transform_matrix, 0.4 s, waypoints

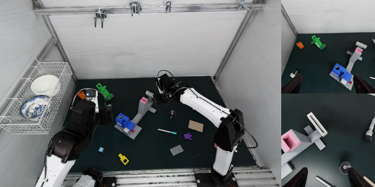R 401 -60 183, 50 10 -86, 27 -96 4, 69. L 251 253 338, 88 -5 -47, -5 -100 0, 89. Camera -129 82 875, 64 -2 -77, -4 -100 -1
right matrix: 0.823 0.267 0.502 0.401 0.252 -0.963 0.099 -0.060 0.510 0.045 -0.859 0.183; gripper: 0.069
left matrix: 0.465 -0.053 0.884 0.251 -0.021 -0.999 -0.049 0.253 0.885 0.004 -0.465 0.338; gripper: 0.089

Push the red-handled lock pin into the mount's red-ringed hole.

right matrix: 0.849 0.041 0.527 0.401 0.045 -0.999 0.005 -0.110 0.527 0.019 -0.850 0.193; gripper: 0.063
left matrix: 0.466 -0.054 0.883 0.251 -0.022 -0.999 -0.049 0.253 0.885 0.003 -0.466 0.338
